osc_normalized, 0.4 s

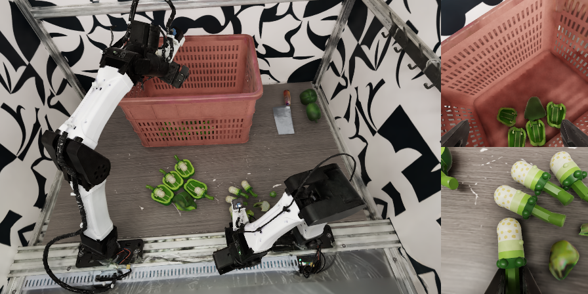R 67 -106 15, 69 9 -72, 11 -99 -1, 19. L 485 67 336, 71 -32 -63, -56 -79 -23, 92. Camera -186 -45 841, 57 -3 -82, -7 -100 -2

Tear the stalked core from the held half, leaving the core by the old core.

[0.000, 0.000, 0.000, 0.000, 0.000, 0.000, 0.61, -0.007, 0.001, 0.013, 0.000, 0.000, 0.000, -0.99]
